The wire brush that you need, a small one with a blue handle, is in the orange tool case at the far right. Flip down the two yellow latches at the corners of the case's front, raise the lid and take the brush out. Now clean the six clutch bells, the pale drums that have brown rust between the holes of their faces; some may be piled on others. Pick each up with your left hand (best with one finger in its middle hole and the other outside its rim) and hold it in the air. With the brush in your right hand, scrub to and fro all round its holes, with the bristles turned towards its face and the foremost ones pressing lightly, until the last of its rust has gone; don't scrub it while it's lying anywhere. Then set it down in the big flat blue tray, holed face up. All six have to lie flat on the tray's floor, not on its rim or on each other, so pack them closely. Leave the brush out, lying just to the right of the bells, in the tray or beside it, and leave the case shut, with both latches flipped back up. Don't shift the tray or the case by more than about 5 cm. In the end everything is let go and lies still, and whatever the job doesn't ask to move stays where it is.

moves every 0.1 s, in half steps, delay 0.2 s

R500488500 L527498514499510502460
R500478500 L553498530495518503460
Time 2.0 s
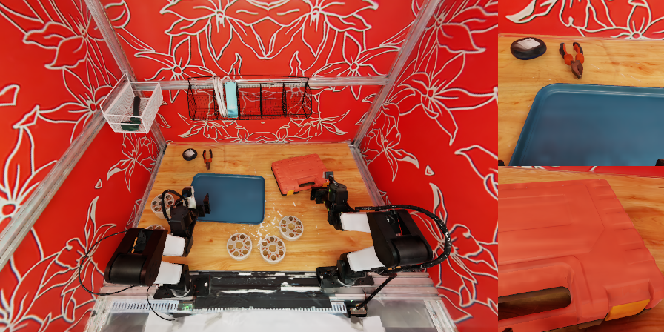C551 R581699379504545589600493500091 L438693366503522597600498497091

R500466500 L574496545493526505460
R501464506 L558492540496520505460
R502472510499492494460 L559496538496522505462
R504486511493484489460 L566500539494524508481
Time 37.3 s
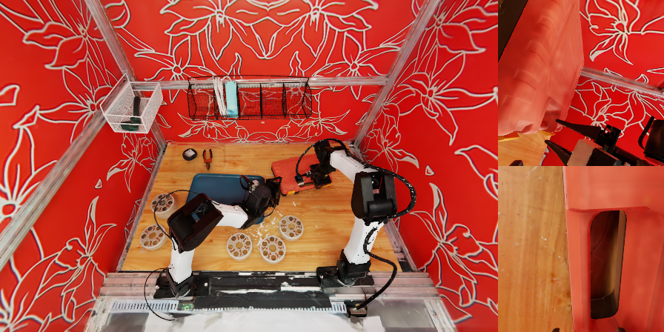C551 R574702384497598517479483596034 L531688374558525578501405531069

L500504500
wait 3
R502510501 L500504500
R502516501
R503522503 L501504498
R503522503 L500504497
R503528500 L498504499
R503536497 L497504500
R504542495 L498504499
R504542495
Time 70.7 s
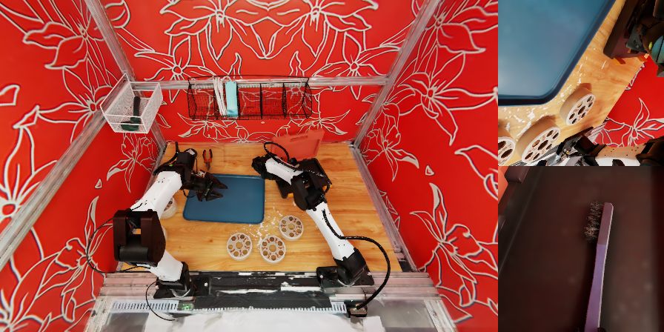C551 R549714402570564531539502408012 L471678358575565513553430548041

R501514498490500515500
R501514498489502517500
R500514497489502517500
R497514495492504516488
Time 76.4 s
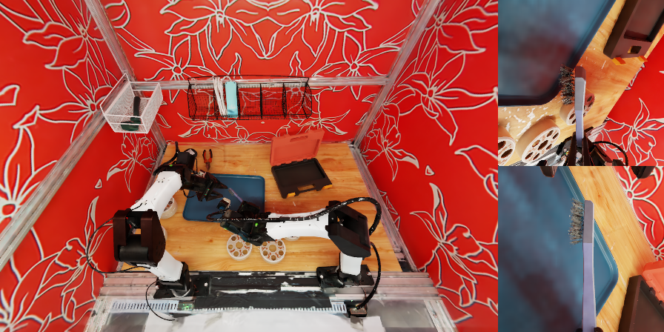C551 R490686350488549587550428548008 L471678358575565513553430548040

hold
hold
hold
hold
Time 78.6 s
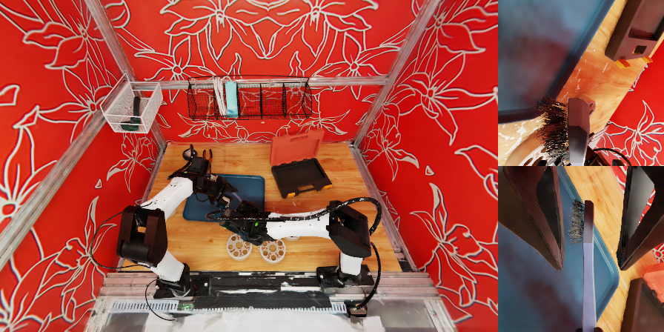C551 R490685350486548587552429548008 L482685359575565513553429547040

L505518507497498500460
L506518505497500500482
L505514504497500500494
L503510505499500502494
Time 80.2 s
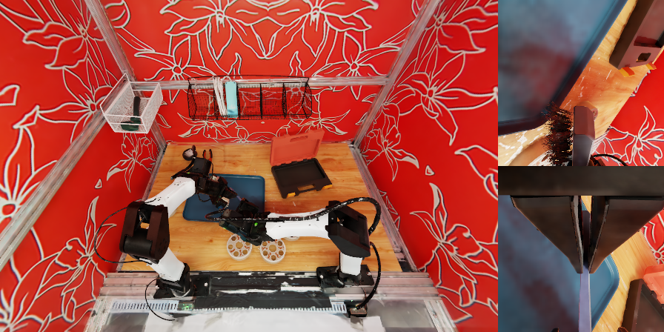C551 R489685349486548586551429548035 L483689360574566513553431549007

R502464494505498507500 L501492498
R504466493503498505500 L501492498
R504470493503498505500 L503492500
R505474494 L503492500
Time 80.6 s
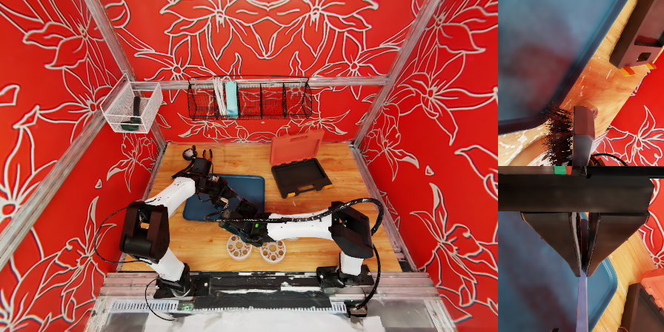C551 R488683348484547587551429548035 L483689360575566512553431549007

R507476498 L502492501
R507480501 L500494503
R507484501 L500496503
R507484501
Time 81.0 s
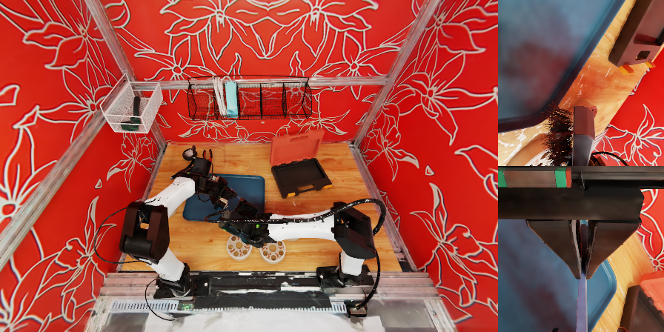C551 R488681347482547587551429549035 L483688360575565512552430549007

R507484501
R507486501
R507492501
R507500501
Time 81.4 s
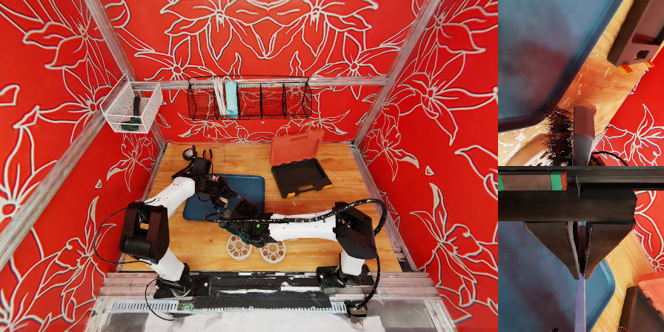C551 R488679347481546587552430548035 L483688360575565512552430549007

R504504501
R504506501
R504506501
R504506501
R503504500
hold
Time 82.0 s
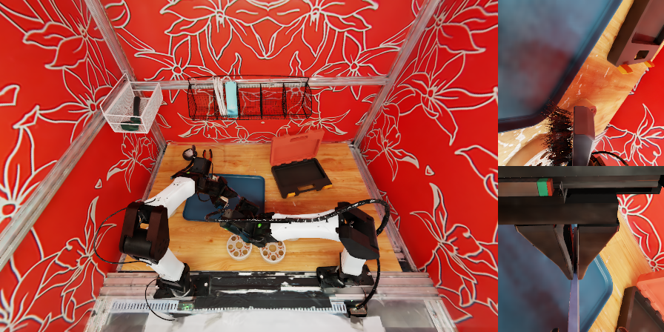C551 R488679347482545587552429548035 L483688360575565512552430549007

hold
R502498504490498512500
R505498507481498526500
R505494507473496540500
R502490510468496549500
R496490507464494553500
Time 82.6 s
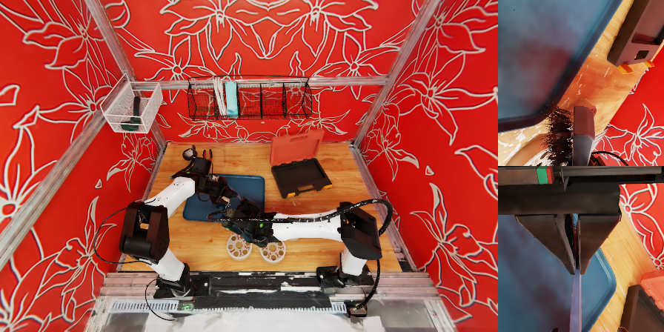C551 R490679347480548585554433550035 L483688360575565512552430549007

R490494502461492553500
R487496500461490553500
R486496499461490553500
R486496499460490555500
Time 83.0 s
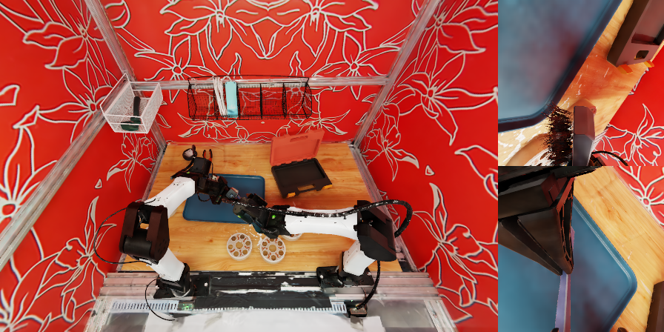C551 R493677350467555577568458559035 L483688360575565513552430548007

R484494497460490555500
R483492499458490554500
R481492498457490552500
R481494495455488551500
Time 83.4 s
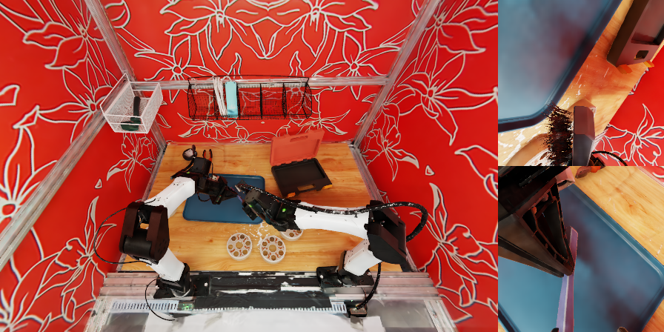C551 R494678351456559568574481564035 L483688360575565513552430548007

R481496492455488551500
R482498490455488548500
R482496490453488547500
R481494492453488547500
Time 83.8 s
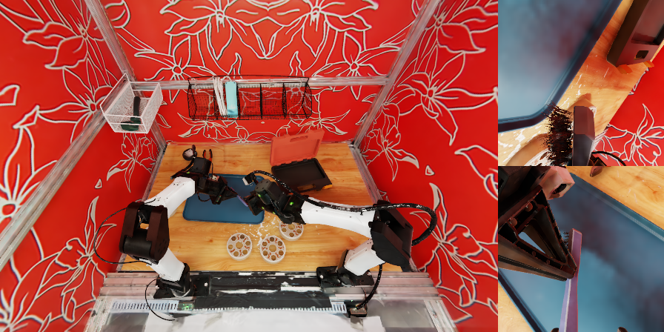C551 R495679353442560554575513565035 L483688360575565513552430548007

R482494490452486549500
R482494490453486547500
R483498489452486546500
R482498490452486546500
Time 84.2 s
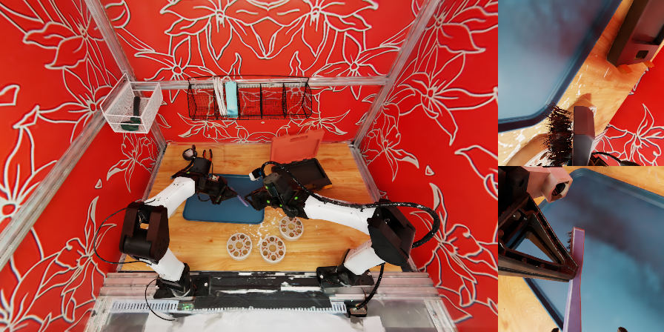C551 R496680354430558542569541559035 L483688360575565513552430548007

R482502490450484545500
R482506488463486532500
R482502488477486522500
R481496485487488515500
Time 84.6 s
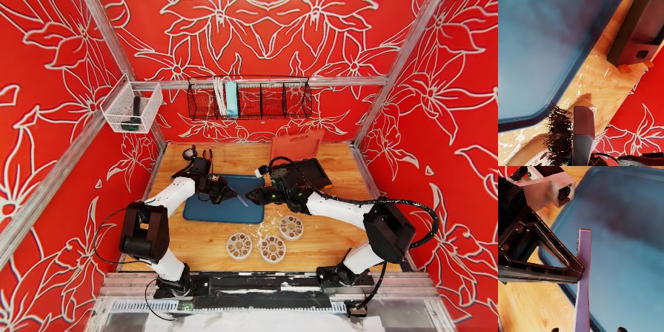C551 R496680355421552531560562550035 L483688360575565513552430548007

R485498490491490511500
R488502493494492508500
R489506494493492505500
R492506494495494503500
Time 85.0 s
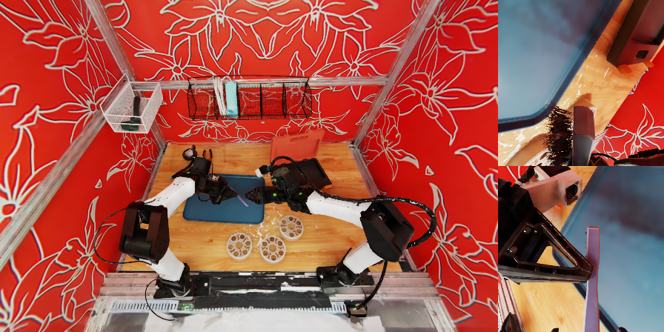C551 R495679354416549526555569548035 L483688360575565513552430548007

R495504496
hold
hold
hold
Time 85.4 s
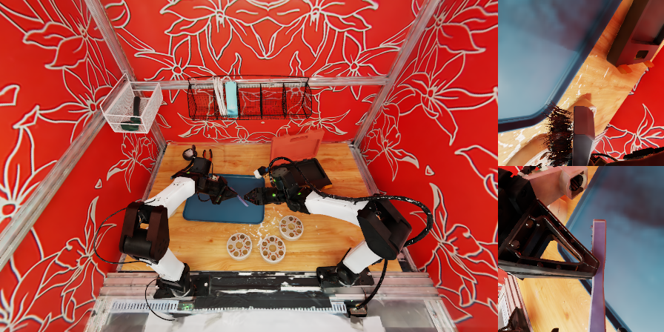C551 R494680353415548522552571547035 L483688360575565513552430548007

hold
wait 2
R498512499498508496500
R495522493496512492500
R495526493496514492500
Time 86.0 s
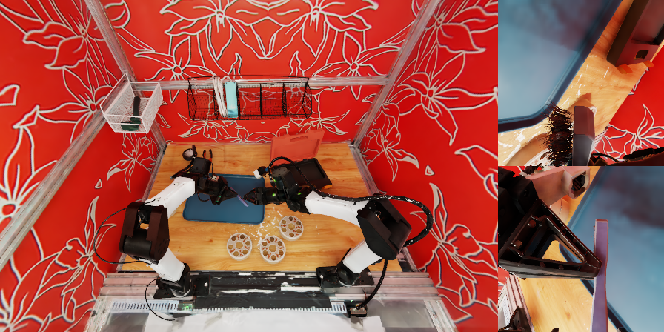C551 R494680353415548522552571547035 L483688360575565513552430548007

R492528488496510492500
R493526489497506495500
R492522491
R492520488
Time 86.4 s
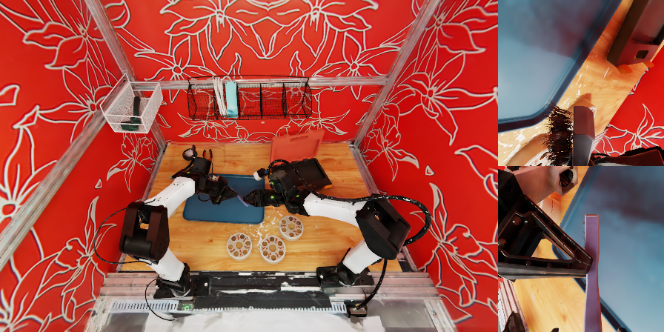C551 R493683352418551524556570543035 L483688360575565513552430548007

R490518487
R489516485
R490512490
R492508494
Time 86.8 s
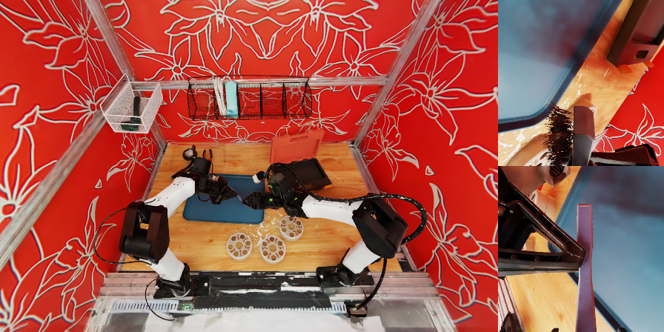C551 R493686351418552525557570542035 L483688360575565513552430548007

R495506496
R498504496
R498504496
R498504493
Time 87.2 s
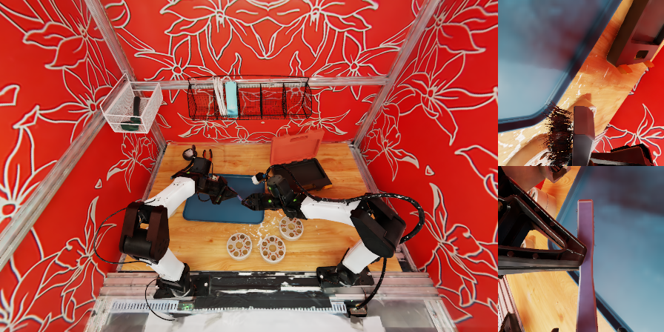C551 R492687351418551525557571542035 L483688360575565513552430548007

R498504496
R500502497
hold
hold
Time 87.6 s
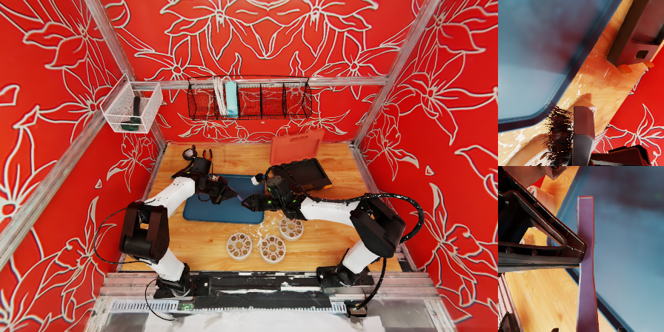C551 R492687350418552525557570542035 L483688360575565513552430548007

hold
hold
R500500500502500501464
R500500500502500501464
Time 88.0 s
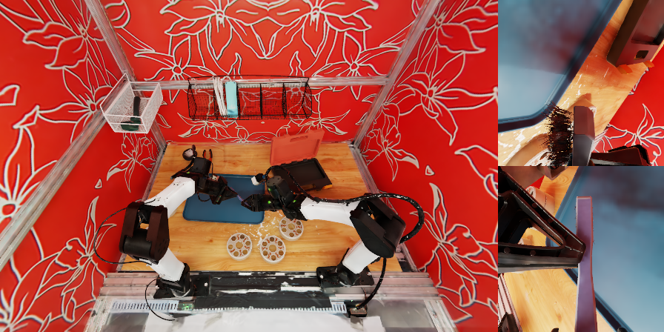C551 R492687350418552526558570542035 L483688360575565513552430548007

R498498499500500500485
R500500500500502500488
R500500500500502500488
R500500500500500500488
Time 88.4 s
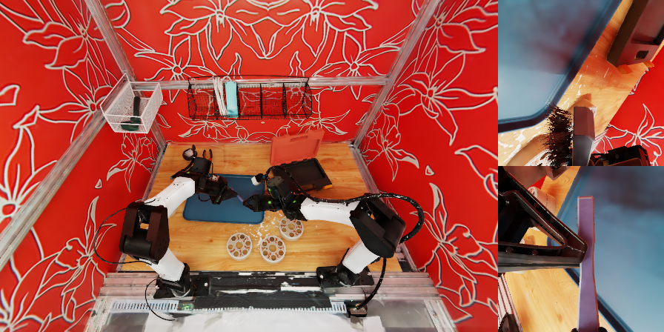C551 R491687350418551526557570543012 L483688360575565513553430548007

L498500499500498500534
L498500499500498500534
L498500499500498500525
hold
L500504497
L500504497
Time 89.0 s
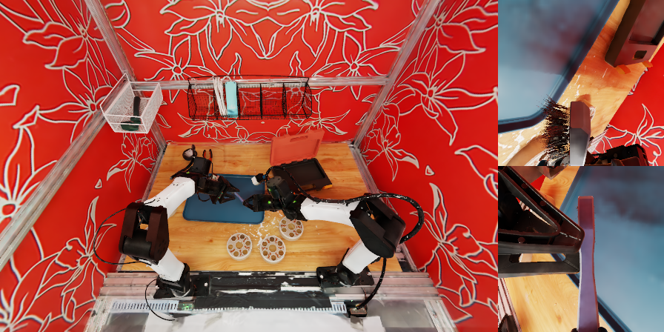C551 R492687350418551526558570542012 L483687360575565514552429547039

R524510493501498498490 L478486492
R547520487 L453468487
R557514487515488494490 L445468463497502513520
R549488494529476496490 L448470444497506523520
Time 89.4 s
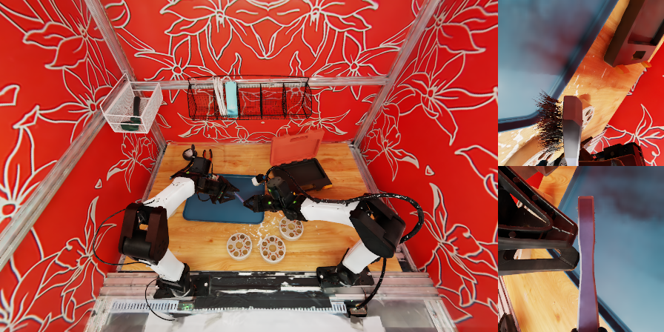C551 R494691348420554525559569541012 L481686360575565514552430549039

R530462504541468495490 L472496417495512535511
R523462498542462493490 L482520405490512544500
R516476493532468493490 L490530427491508536500
R514476493530468491490 L488546423488506539500
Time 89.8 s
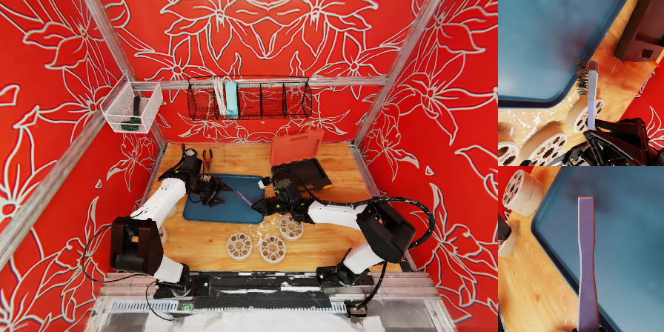C551 R501691348420554524558563552012 L475681353569571515558434547059

R514472496533466491490 L485554420486504545500
R511468499528472494490 L484546438487500538500
R510460500532470495490 L485542430488500539500
R511458499535468495490 L480546427487498544500
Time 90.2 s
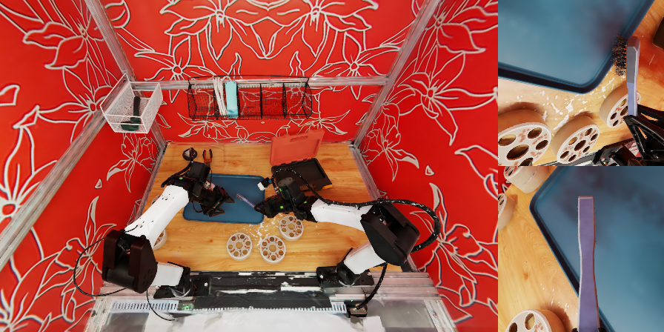C551 R504691347420557519553550569012 L477684340554584509574448543059

R510462500529474496490 L480542437488498537500
R512462502531472494490 L484542432488498542500
R513462500534468494490 L479546431490496546500
R510464500527474496490 L482540441490496541500
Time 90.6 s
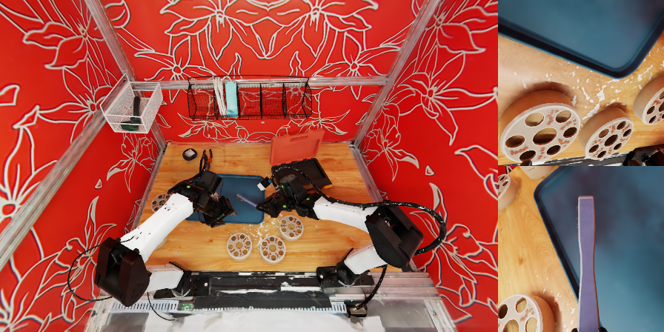C551 R506690347420558517546539580012 L477688332541591507581460543059

R511462499529472496490 L478542438490496541500
R511464496528470494490 L478544445491492542500
R511464499527472496490 L479544444491496542500
R511464499525474498490 L480542449491494539500
